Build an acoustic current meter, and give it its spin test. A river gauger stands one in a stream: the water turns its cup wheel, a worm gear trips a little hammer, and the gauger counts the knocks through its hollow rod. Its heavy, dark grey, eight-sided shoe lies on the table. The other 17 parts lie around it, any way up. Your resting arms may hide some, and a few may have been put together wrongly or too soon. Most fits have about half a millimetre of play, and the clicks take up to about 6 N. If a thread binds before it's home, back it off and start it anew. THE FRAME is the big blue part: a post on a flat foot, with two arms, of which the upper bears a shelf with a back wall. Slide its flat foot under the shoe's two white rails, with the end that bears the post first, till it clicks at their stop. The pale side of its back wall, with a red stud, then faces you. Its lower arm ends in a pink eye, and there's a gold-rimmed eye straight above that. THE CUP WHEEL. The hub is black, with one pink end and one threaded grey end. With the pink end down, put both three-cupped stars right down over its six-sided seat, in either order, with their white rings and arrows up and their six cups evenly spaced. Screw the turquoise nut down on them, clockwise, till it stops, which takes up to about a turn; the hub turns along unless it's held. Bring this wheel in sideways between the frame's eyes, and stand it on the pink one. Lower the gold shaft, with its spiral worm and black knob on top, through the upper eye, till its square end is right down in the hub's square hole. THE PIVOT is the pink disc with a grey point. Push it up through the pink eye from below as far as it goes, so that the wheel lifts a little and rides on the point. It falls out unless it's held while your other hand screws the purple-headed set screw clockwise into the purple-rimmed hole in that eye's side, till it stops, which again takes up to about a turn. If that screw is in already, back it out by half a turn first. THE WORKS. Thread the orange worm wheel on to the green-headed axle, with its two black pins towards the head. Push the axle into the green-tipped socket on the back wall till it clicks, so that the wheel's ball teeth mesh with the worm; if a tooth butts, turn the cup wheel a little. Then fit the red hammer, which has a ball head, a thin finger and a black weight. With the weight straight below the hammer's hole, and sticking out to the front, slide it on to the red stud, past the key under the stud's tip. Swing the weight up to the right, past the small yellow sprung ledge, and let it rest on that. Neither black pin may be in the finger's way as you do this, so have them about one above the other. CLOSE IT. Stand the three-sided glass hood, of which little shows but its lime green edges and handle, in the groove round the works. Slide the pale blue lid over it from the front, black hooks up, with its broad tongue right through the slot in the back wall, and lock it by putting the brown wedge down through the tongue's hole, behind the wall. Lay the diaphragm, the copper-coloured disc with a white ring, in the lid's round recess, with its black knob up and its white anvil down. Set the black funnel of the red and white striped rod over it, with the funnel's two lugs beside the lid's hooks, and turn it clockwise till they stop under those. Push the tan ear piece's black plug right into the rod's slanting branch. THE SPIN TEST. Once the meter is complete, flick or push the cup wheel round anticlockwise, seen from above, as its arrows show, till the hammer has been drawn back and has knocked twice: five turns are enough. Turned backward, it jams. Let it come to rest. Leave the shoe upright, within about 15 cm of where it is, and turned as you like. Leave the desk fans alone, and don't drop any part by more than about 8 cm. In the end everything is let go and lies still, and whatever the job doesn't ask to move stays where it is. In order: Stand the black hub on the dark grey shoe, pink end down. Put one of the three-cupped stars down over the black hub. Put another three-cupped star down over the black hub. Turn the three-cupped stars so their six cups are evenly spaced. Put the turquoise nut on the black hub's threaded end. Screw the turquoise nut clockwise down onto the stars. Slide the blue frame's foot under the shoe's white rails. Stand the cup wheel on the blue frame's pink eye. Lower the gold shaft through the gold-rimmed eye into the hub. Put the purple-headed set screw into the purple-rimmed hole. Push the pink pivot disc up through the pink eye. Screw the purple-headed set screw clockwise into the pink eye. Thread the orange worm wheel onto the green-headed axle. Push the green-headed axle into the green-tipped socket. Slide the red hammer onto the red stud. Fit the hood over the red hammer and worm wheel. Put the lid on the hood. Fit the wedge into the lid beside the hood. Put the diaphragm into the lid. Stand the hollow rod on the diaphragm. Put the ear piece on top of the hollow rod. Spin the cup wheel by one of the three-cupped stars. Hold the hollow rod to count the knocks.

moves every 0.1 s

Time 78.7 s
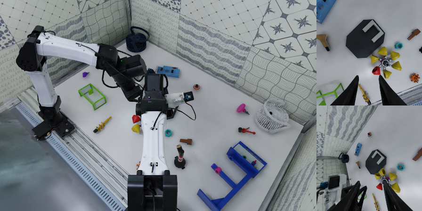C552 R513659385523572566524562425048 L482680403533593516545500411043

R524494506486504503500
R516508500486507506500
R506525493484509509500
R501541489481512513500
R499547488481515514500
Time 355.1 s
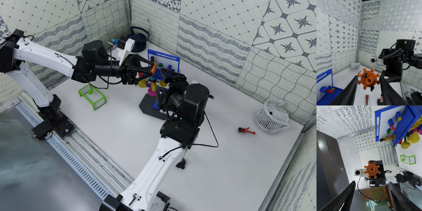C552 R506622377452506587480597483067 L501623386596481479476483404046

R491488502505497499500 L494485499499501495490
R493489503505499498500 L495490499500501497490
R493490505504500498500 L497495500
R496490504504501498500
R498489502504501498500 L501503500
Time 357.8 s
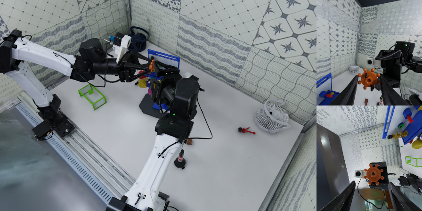C552 R501617381452501588482598490067 L500620386595477478474484405046

R502503502
R502504501
R501503501
R501504501
R501504501
R501504501
R501504501
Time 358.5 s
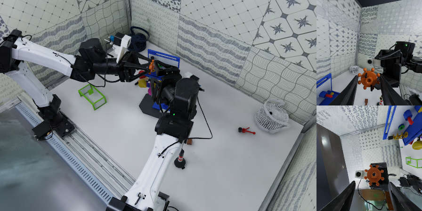C552 R502617381453500588482598490067 L500620386595477478474484405046

R501504501
R501504501
R501504501
R501504501
R500503502
R499502504
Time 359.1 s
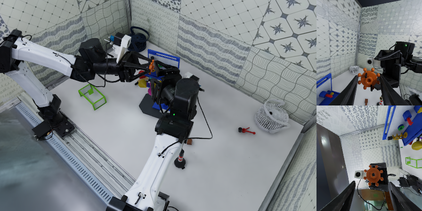C552 R502618381453501588483598490067 L500620386595477478474484405046

R498500507
R496498509501500500500
R495495509
R495492509
R496491506
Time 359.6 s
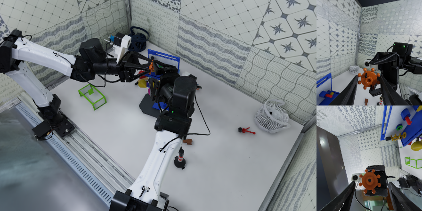C552 R500620385453502588482598488067 L500620386595478478474484405046

R496490506
R496488507503501499500
R496488506503501499500
R497489505503500500500
R498488504
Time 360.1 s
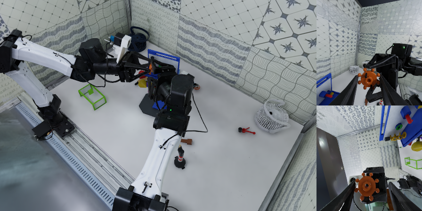C552 R499621387453502588482598488067 L500620386595478478474484405046

R498488502
R498488501
R498488500
R498489500
R498489500
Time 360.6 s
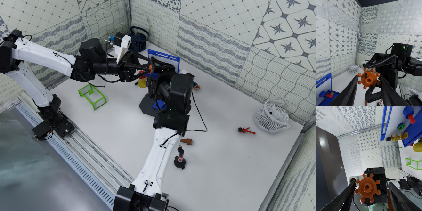C552 R499621387453502588482598489067 L500620386595478478474484405046

R499489500
R499491500
R500495500
hold
hold
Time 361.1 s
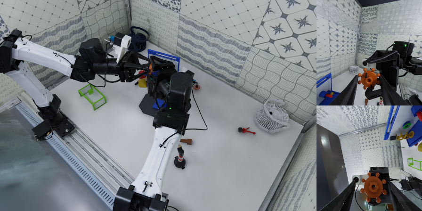C552 R499618387453500588482598491067 L500620386595478478474484405046

R500501500499500500460
R500501500499500500460
R501500500499500500460
R501500500499500500460 L500503500
R501500500500500500460 L500502499
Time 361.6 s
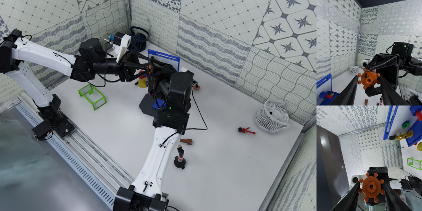C552 R498618387453500588482598490047 L500619386595477478474483405046

R501500500500500500460 L500502499
L500502500
L500502500
L500502500
L500502499
L500502500
L500502500
L500502500
L500502500
L500502500
L500502500
L500502500
L500502500
L500502500
L500502500500500501514
L500502500500500501514
L500502500500500500513
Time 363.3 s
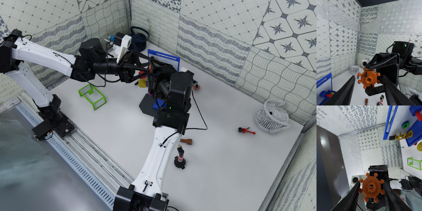C552 R498618387453501588482598490047 L500620386595478478475484405059

hold
hold
hold
L499497500
L499497500
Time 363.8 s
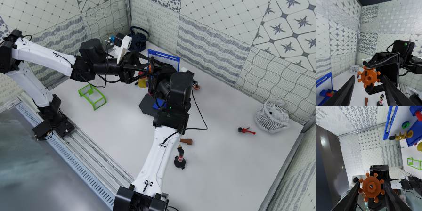C552 R498618387453500588482598490047 L500621386595478478475484405059

L499497500
L500497500
L500498500
hold
hold
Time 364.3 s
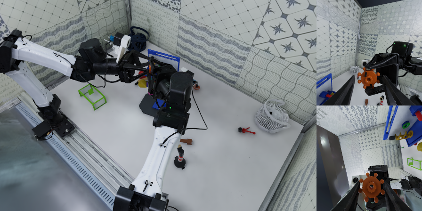C552 R498618387453500588482598490047 L500620386595477479474484405059

hold
hold
L497502500
R501499500500501499490 L494502501499500501500
R502499500 L486505503499500502500
R502499500 L477504504
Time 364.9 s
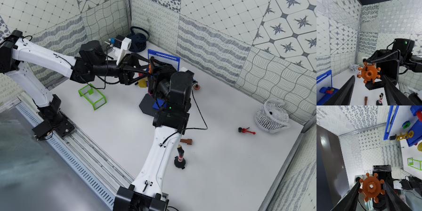C552 R498618387453500588482598490047 L499623386595479479475482405059

R502500500500502499490 L468505513497497502500
R503501501 L465508520496494503500
R503501501 L473508519496493503500
R502501500 L479515523494490505500
R501501500 L482522527492488508500
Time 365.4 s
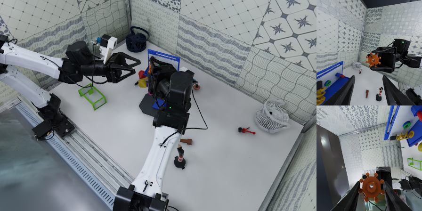C552 R499618388453500588482598490047 L487626392597480486481478404059

L483526530491486509500
L481525533491485509472
L481525534490484509472
L482525532491485509486
L481526532491484509500
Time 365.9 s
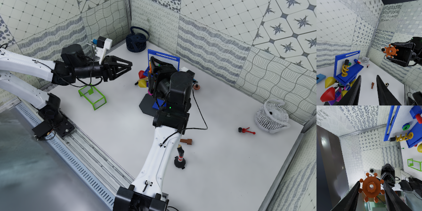C552 R499618388454500589482598490047 L480635404599488505501466406032

L480529533490484509500
L481527531491485509500
L480528532490484509500
L479528532490484509500
L480527530491485509500
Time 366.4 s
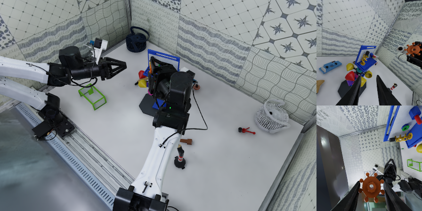C552 R499618388454501589483598490047 L472645415597499524521457412032

L479528531491485509500
L478529531490484509500
L480528528491486509500
L479528529491485509500
L478529531491485509500
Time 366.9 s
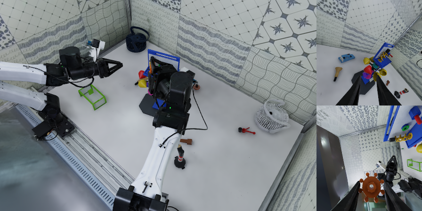C552 R499618388454501589483598490047 L465654427591510541540451423032

L478527528491486508500
L478528528491486509500
L478528527490485509500
L479527526491486509500
L478528528491485509500
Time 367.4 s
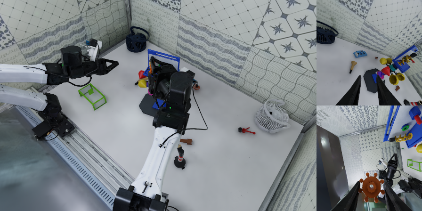C552 R499618388454501589483598490047 L457662438580523555557447437032

L477528531491484509500
L480524528492486508500
L479524528491486508500
L478522528491485507500
L480516527493486506500
